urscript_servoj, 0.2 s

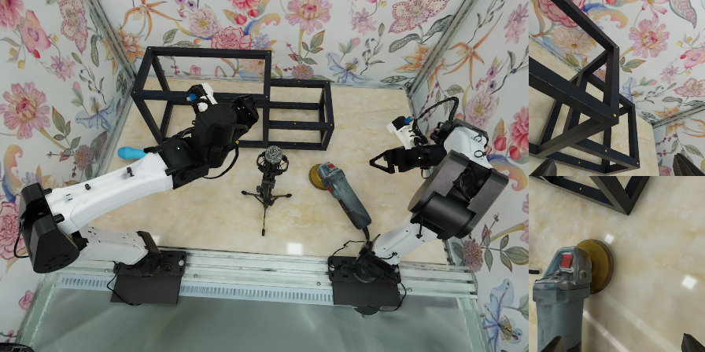R joints -33 96 69 -68 -44 -59, 297 -360 137, 33 60 -72, 48 -77 -42, 78. L joints -52 74 61 -6 -36 -62, 324 52 315, 94 -23 -26, 4 -68 74, 79. Camera -155 -19 848, 48 1 -88, 3 -100 1
servoj([-0.5845, 1.6732, 1.2051, -1.1793, -0.7598, -1.0296]) # right
rq_move(42) # right
servoj([-0.9105, 1.2963, 1.0731, -0.1125, -0.6289, -1.0802]) # left
rq_move(41) # left

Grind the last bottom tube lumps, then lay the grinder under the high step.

servoj([-0.5729, 1.6395, 1.2148, -1.0699, -0.7714, -0.9787]) # right
rq_move(39) # right
servoj([-0.9802, 1.3471, 1.1082, -0.0368, -0.6887, -1.1068]) # left
rq_move(44) # left
